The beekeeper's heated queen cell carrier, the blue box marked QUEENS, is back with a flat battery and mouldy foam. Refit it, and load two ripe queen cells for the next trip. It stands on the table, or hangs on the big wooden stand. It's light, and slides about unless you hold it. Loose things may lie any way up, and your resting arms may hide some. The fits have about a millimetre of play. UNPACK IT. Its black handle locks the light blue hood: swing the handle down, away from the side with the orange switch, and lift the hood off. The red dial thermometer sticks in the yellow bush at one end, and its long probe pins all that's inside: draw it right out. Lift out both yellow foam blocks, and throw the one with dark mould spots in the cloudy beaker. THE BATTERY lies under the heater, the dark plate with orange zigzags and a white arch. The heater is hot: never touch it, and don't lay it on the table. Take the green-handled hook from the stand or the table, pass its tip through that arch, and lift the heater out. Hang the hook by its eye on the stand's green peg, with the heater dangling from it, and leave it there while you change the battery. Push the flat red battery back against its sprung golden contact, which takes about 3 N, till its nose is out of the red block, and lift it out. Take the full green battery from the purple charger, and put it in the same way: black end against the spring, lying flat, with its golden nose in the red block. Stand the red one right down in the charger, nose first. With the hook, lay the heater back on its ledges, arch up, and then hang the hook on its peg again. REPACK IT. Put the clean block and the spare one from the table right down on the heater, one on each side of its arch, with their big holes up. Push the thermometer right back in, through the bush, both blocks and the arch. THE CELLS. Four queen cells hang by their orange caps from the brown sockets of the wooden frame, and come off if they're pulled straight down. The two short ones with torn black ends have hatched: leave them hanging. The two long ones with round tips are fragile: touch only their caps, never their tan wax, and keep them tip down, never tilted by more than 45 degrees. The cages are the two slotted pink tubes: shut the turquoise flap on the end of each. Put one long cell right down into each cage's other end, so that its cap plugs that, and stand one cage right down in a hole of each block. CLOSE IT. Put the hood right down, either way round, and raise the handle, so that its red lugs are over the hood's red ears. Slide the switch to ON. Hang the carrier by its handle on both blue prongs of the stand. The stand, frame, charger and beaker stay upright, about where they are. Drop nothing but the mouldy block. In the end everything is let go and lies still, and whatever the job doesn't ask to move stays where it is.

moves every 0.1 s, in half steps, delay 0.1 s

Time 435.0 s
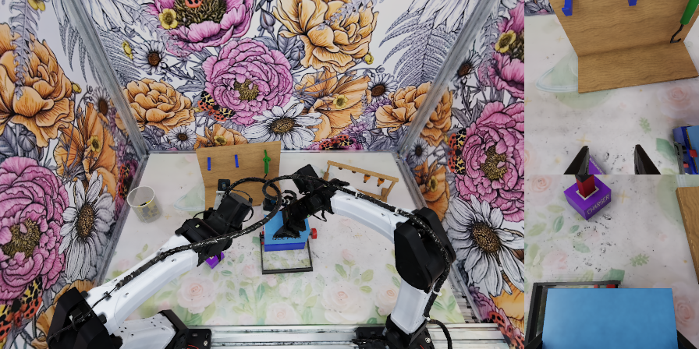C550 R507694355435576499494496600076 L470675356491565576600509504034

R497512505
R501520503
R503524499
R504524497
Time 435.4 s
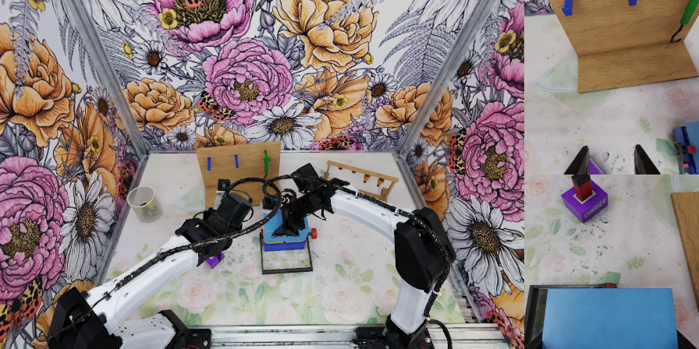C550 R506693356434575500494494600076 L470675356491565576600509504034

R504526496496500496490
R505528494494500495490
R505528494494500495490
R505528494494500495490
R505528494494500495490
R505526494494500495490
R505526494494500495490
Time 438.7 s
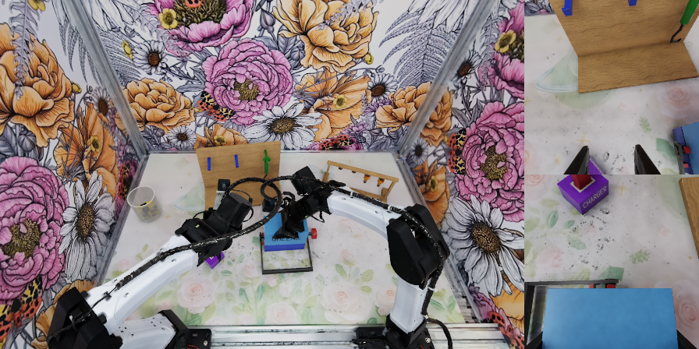C550 R507699356436576498495498600076 L470675356491565576600509504034

hold
hold
R500502500498500499517
R500502500498500499517
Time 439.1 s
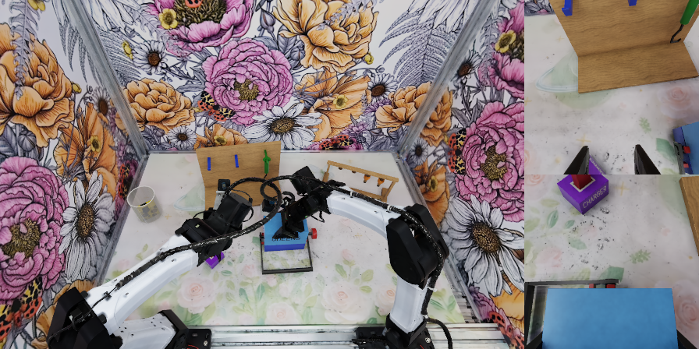C550 R507699356436577497495499600077 L470675356491565576600509504034

R501502498498500499513
R501496498
R501494498
R500494500
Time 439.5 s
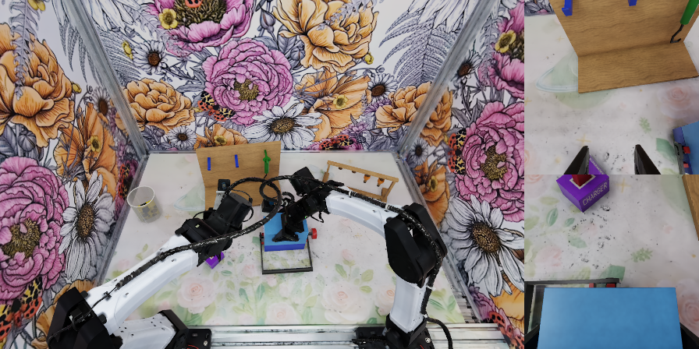C550 R507700356436577497495500600091 L470675356491565576600509504034

R503470495498500499500
R507446490496500498500
R504420491504500500500
R504406491513500504500
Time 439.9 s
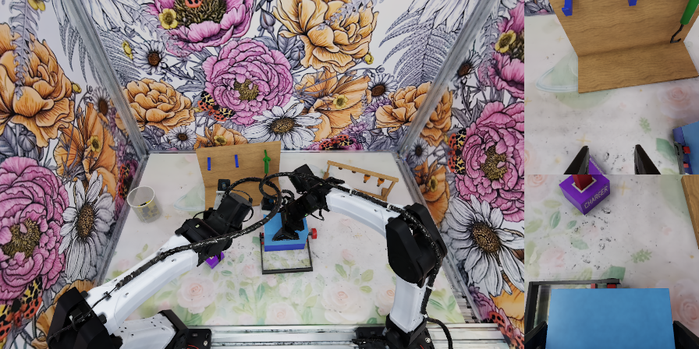C550 R507696356437577496495501600091 L470675356491565576600509504034

R521398466529500510500
R538392445542500514500
R549426428549500513492
R545462426551500514492
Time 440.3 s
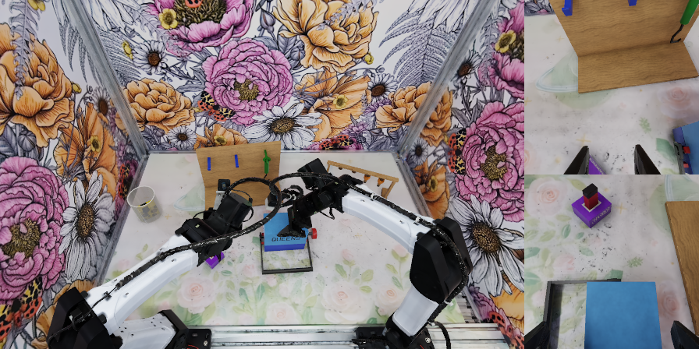C550 R511682351433574505495489599090 L470675356491565576600509504034

R530494452542500510484
R523522467542502510484
R520530474547502514484
R516528477544502515484
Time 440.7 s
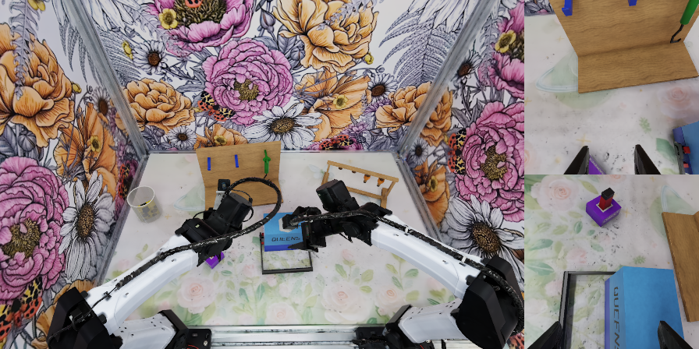C550 R518682339429569516495473596069 L470675356491565576600509504034

R511528487539502515484
R502532501537502516484
R504550496534502512484
R508556488523502507484
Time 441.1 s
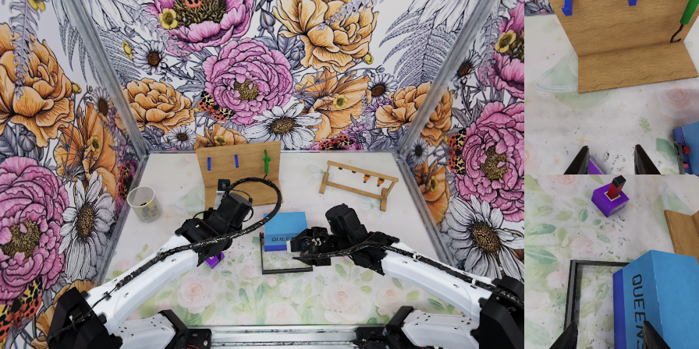C550 R521693333427564523496463593045 L470675356491565576600509504034

R509550487520502505488
R510544489514502503493
R509536491513502502500
R503534495513502502500
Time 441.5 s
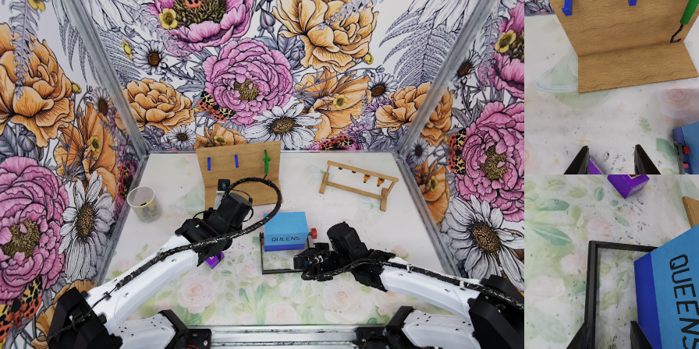C550 R524704328427565524495461592030 L470675356491565576600509504034

R496534498513502502500
R496538498511502501500
R496532503508502502500
R496522504510504503500
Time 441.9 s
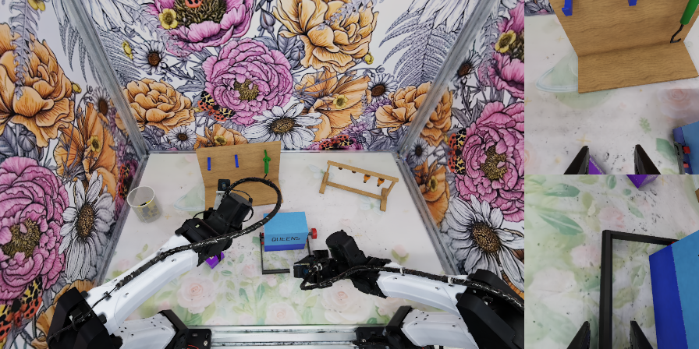C550 R525711326428565524494460591030 L470675356491565576600509504034

R496516504509504504500
R496516503509504504500
R498516504507504504500
R499516502508504502500
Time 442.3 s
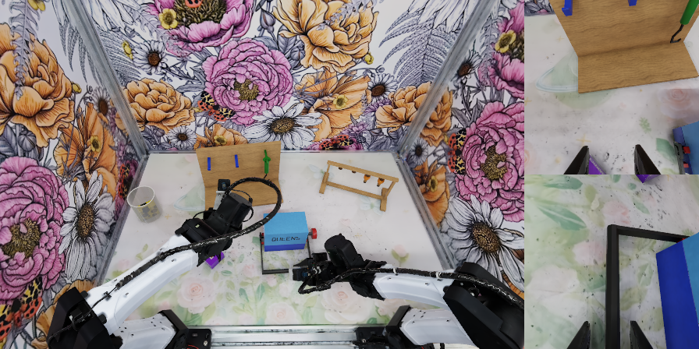C550 R524714326428565524494459591030 L470675356491565576600509504034

R499514502508502502500
R499510502506502501500
R501506503506504501500
R501502503506504501500
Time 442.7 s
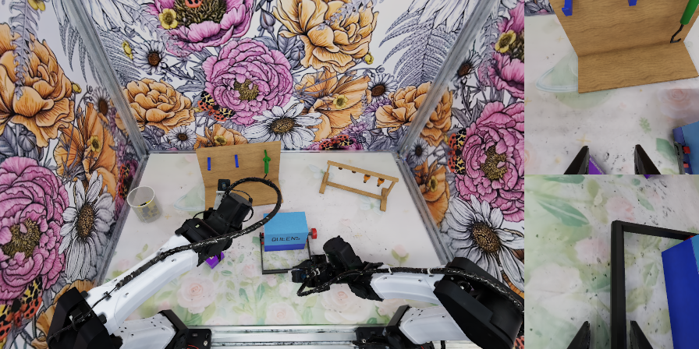C550 R524717326428565524494459591030 L470675356491565576600509504034

R501502503506504501500
R502504501506504501500
R502504501
R502502501
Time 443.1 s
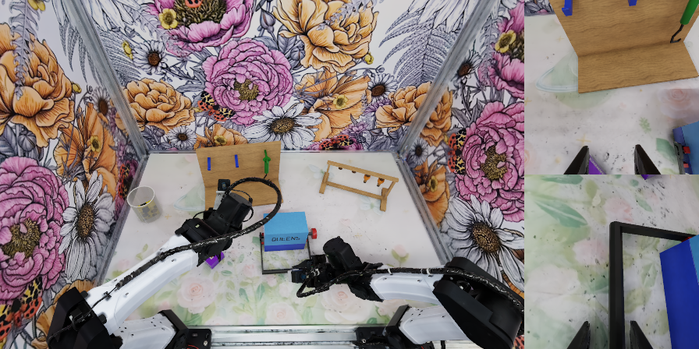C550 R524717326428564525494458590030 L470675356491565576600509504034

hold
hold
hold
hold
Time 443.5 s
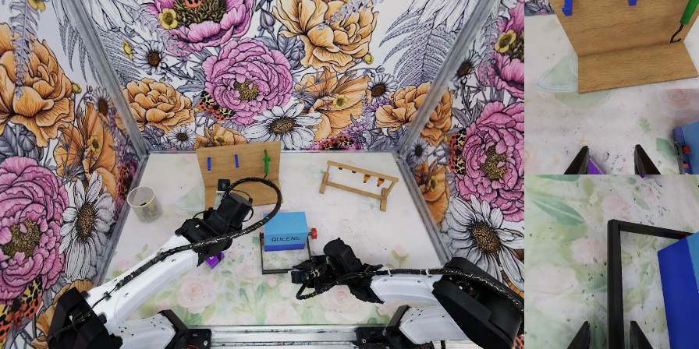C550 R524717326428564528496456590030 L470675356491565576600509504034

hold
R484500510501498503500
R465500521504500506500
R458508522502498505500
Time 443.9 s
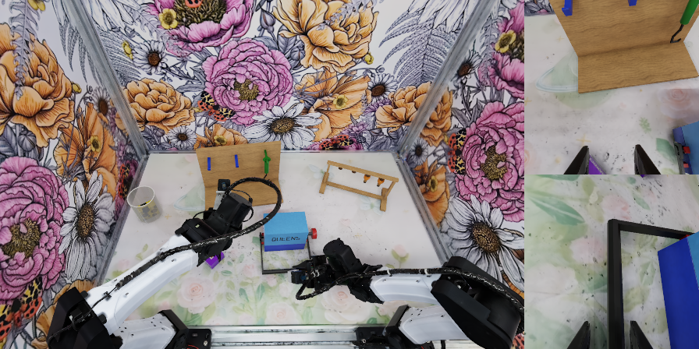C550 R523718326428564527496456590030 L470675356491565576600509504034

R453504524504498506500
R459502520502498505500
R469506514
R483506507
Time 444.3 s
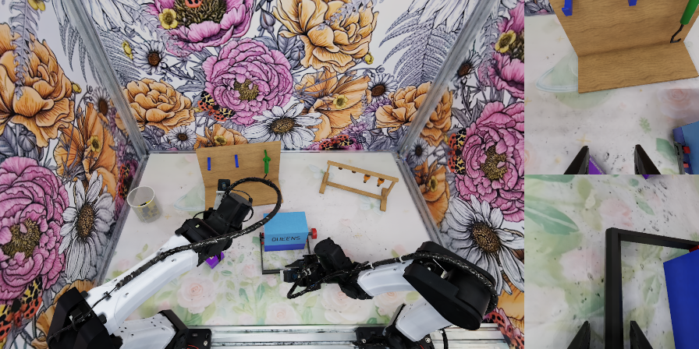C550 R518720329427563527495456590030 L470675356491565576600509504034

R494506504
R499506502
R499508502
R499506502498500495495
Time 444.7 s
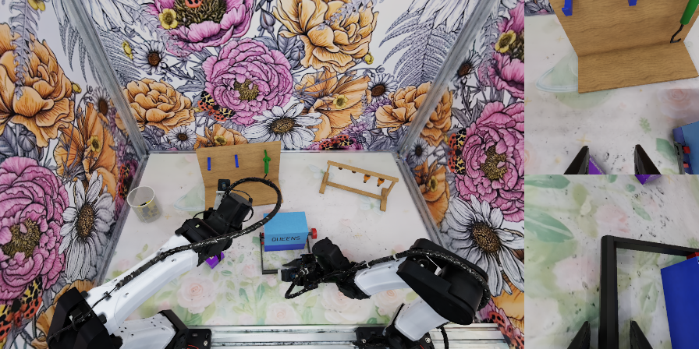C550 R516720329426562527496455589030 L470675356491565576600509504034

R499508502498500495495
R501506503497500496495
R502504501497500496495
R503504499499500497495
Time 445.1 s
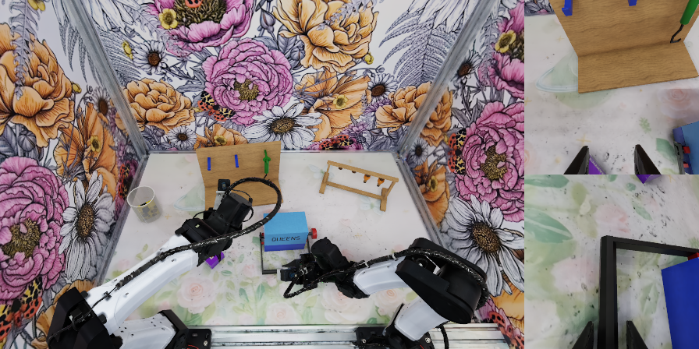C550 R516721329426562527495456590023 L470675356491565576600509504034

R503504499499500497495
R503502499499500497495
R502502501501500498495
R502502501500500500495
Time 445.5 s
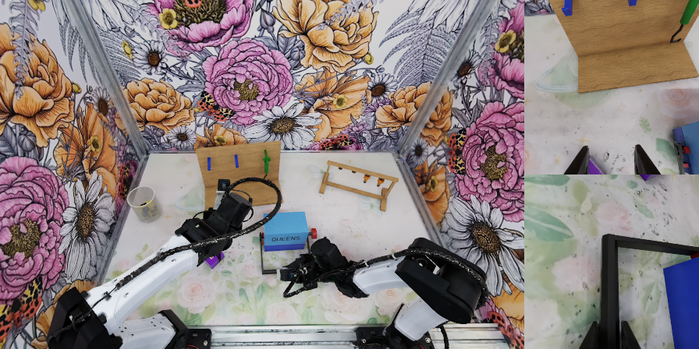C550 R516721329427563526495457590017 L470675356491565576600509504034

R502500501500500500495
R500500500502500501495
R500500500502500501495
R502500501502500501495
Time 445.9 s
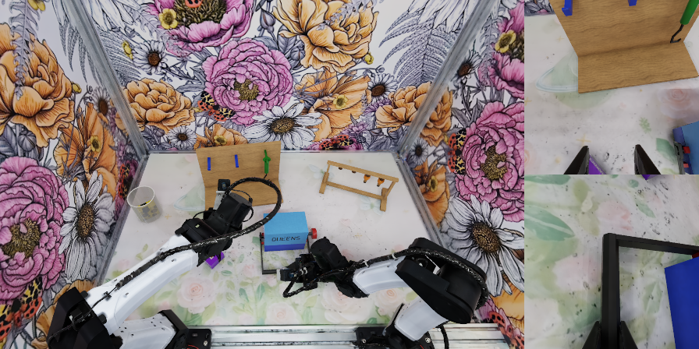C550 R516721329427564526495457590014 L470675356491565576600509504034

R518492482495500493509
R533484465488498488500
R530454470490498488500
R519432485494498495500
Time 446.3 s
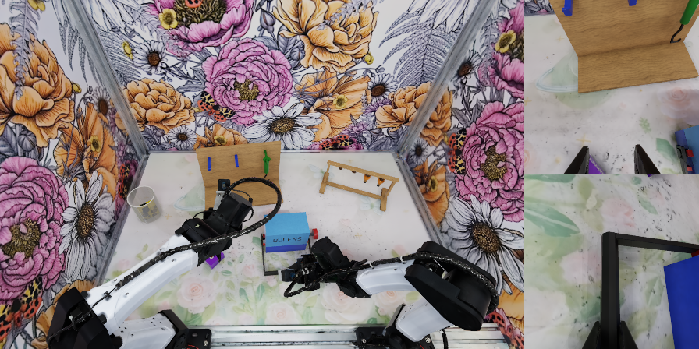C550 R518720327429566525494459591014 L470675356491565576600509504034

R504416504498498499500
R492406521501496503500
R486398542506500510500
R482388560511502514500
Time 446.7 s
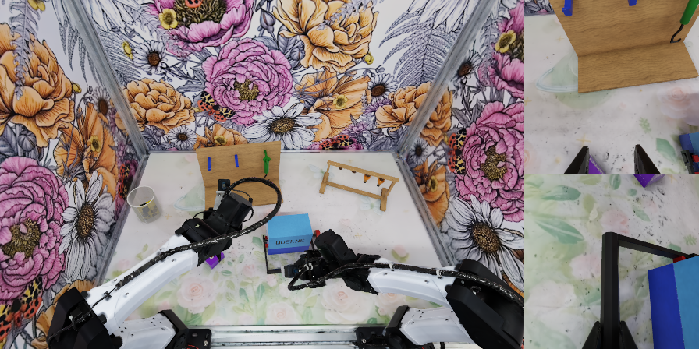C550 R520710327431569522492463592014 L470675356491565576600509504034

R482408551513502513500
R486434533512500512500
R493460514511498510500
R493466510509498509500
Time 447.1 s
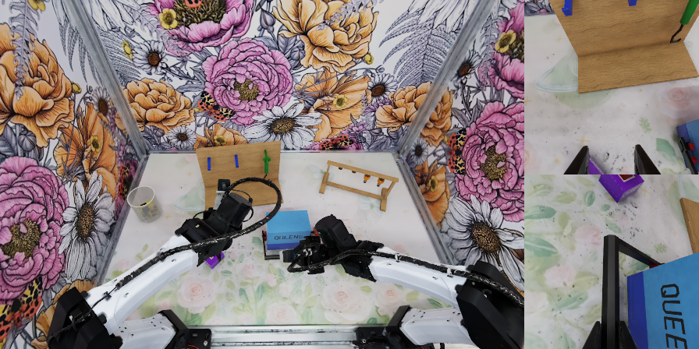C550 R518701333430567524494461592014 L470675356491565576600509504034

R493466510509498509500
R493466510509498509500
R493468510509498509500
R491472509507498508500
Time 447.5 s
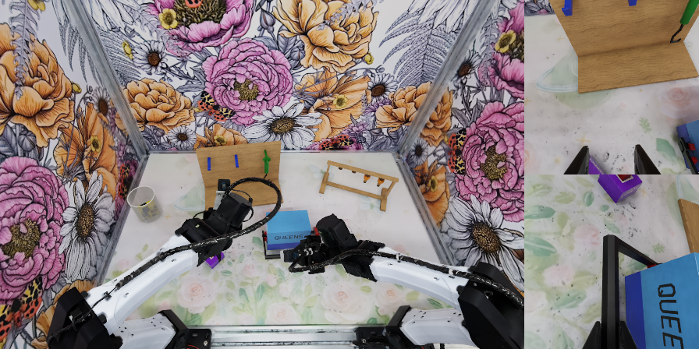C550 R519701333430567525494460591014 L470675356491565576600509504034

R490476506505500507500
R490480506504500506500
R491482505504500506500
R492488503
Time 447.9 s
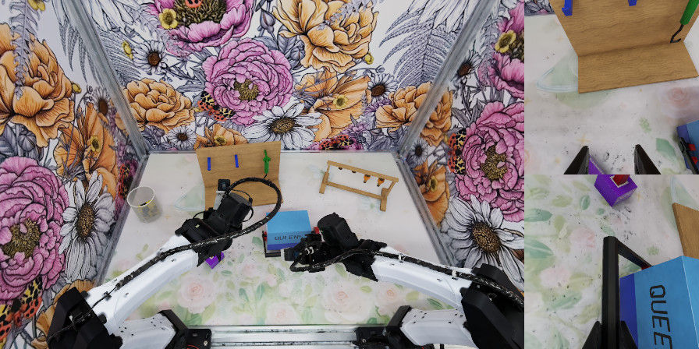C550 R518699334429565526495458591014 L470675356491565576600509504034

R495494502
R495494502
R496494500
R496494500
R496494500
R497496501
R497496501
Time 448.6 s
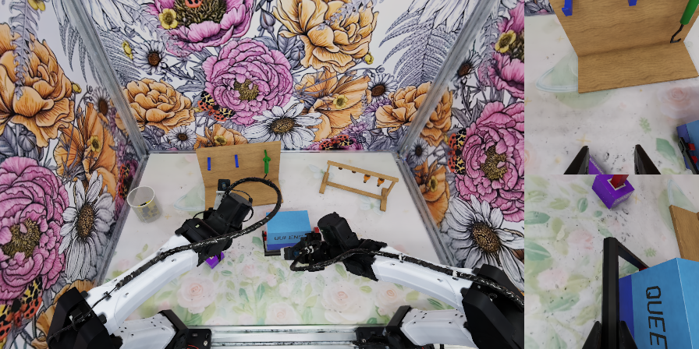C550 R518698334428564526495458590014 L470675356491565576600509504034

hold
hold
hold
R501500498500498500490
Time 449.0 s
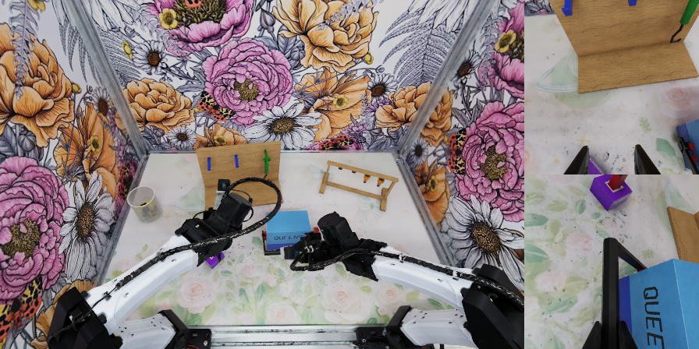C550 R518697334428564527496457590014 L470675356491565576600509504034

R501502498
hold
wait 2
R503502495484496497490
R504504491468494493490
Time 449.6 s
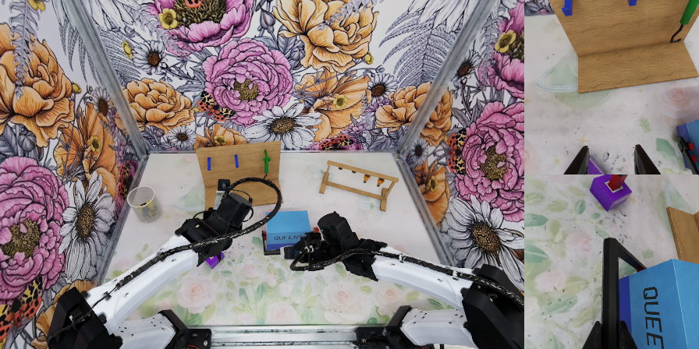C550 R518697334428564527496457590014 L470675356491565576600509504034

R504496500453494492490
R505494509444494490490
R505494513439496492490
R505494512439496492490
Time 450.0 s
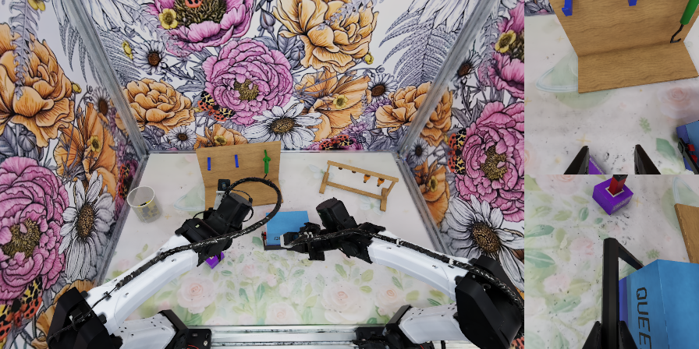C550 R517693338428568514495474596014 L470675356491565576600509504034

R506498510440496491490
R507498508438496490490
R509500509437496491490
R511500510437494491490
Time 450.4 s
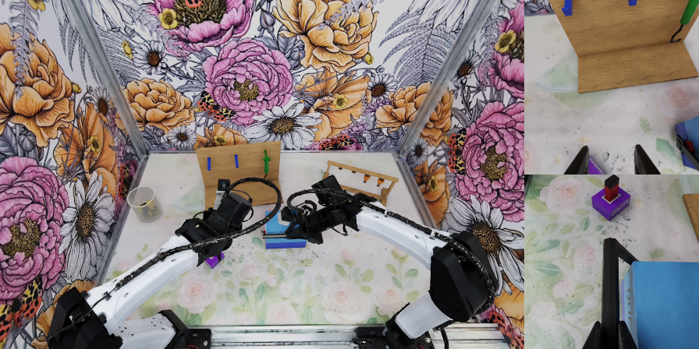C550 R516689344429570498496499600014 L470675356491565576600509504034

R513502506436494491490
R513502504436494491490
R512504504439494492490
R512506499443496494490
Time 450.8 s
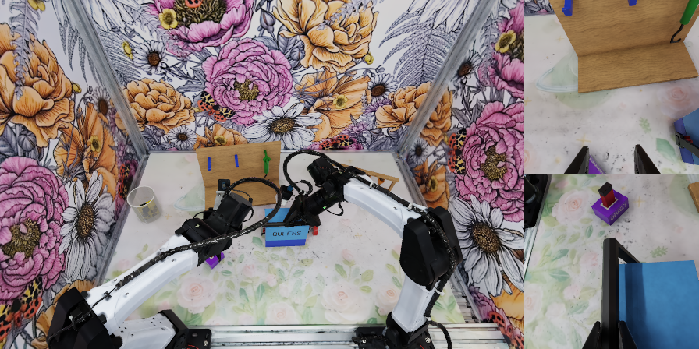C550 R516686352430569482496522598014 L470675356491565576600509504034

R512510495447496494490
R512510479456496494490
R512512481464496496490
R510514480470496497490
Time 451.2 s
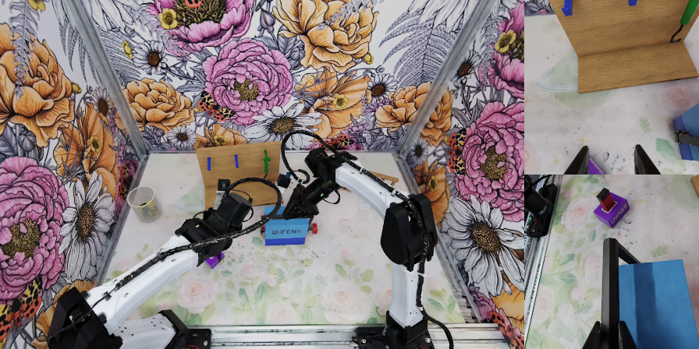C550 R515685357430566472496535594014 L470675356491565576600509504034

R509512487472498497490
R508514488473500496490
R506514492473500496490
R505514494475500497490
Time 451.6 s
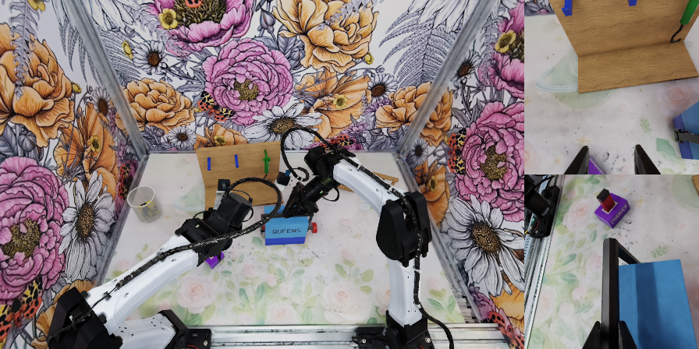C550 R515685359431565470496537593014 L470675356491565576600509504034

R506514492474500498490
R508514484475500497490
R511514478475498497490
R509514478477498497490
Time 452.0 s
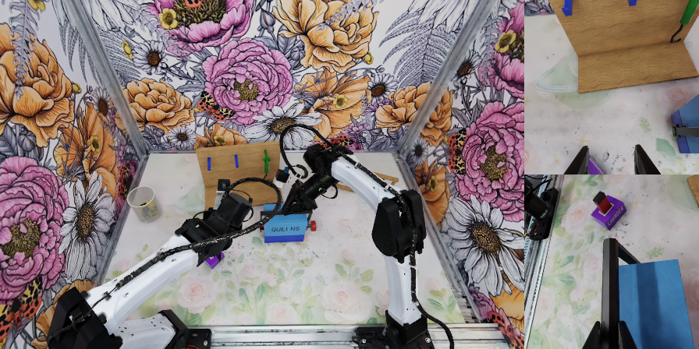C550 R515685361430565470496539592014 L470675356491565576600509504034

R509514478477498497490
R509514478477500497490
R509512478479500498490
R506512478481500497490
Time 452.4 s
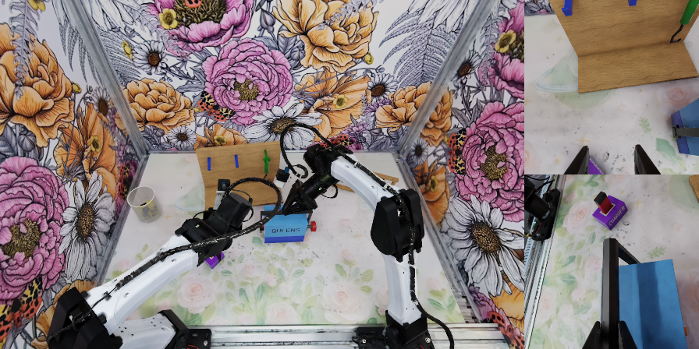C550 R515685361430564468495540591014 L470675356491565576600509504034

R504512478482500496490
R504512478483500494490
R505512480486500493490
R505512480486500493490
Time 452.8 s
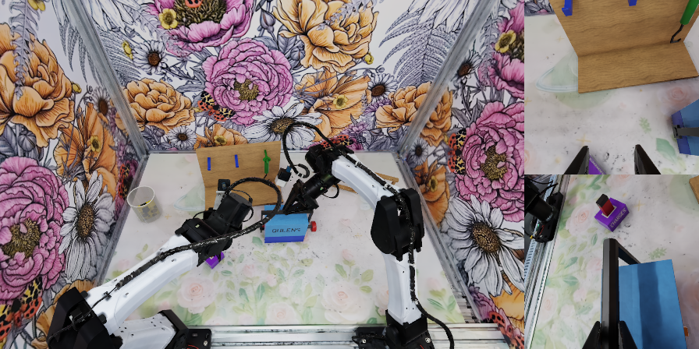C550 R515684361429562467495541591014 L470675356491565576600509504034

R506512483487500491490
R506512483488500492490
R507512486491500491490
R507512486491500491490
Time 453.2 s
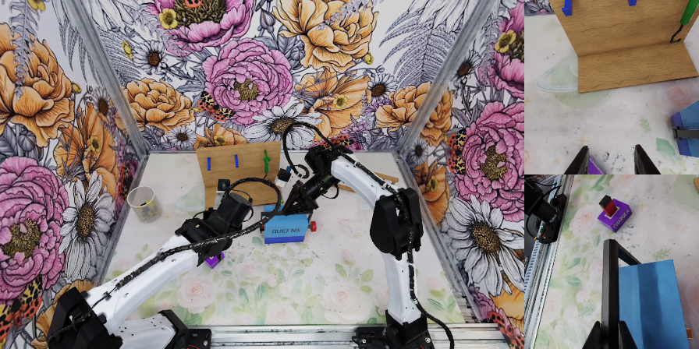C550 R515685360428561466494544590014 L470675356491565576600509504034

R507510490494502490490
R506510492495502491490
R506508496499502493490
R506508496499502493490
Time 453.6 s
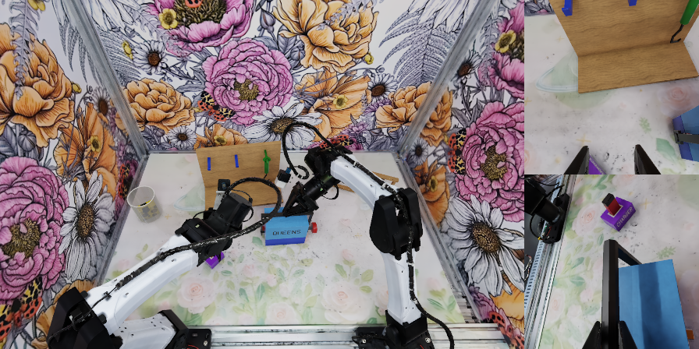C550 R515685359429560464494546589014 L470675356491565576600509504034

R506508496499502493490
R506508496499500493490
R505508498499500493490
R505508498499500493490
R505508498501500494490
R505508498499500493490
R505508498501500494490
R504506497
R505506498
R505506498
R504506497
R504506497
R505506498
R504506500
R504506500
R504506500
R504506500
R505484498498504495490 L487508498489508499500
R505460498495508493490 L477516497478516500500
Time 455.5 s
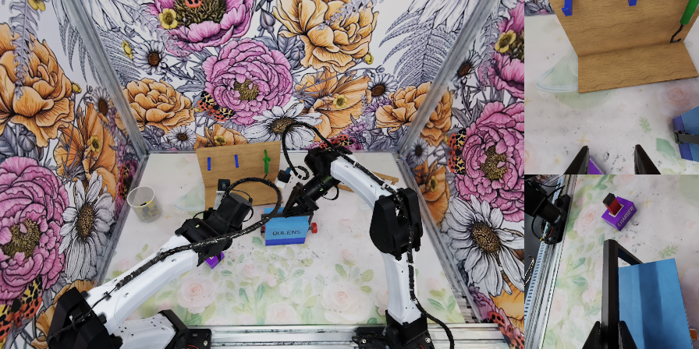C550 R515685359429560463495547588014 L470675356491565575600509504034

R495440515502516496490 L450512507474514498500
R481420538513520504490 L438502512475510497500
R477420547522518513490 L457492510482510496500
R476420548527530518490 L463484513487506494500
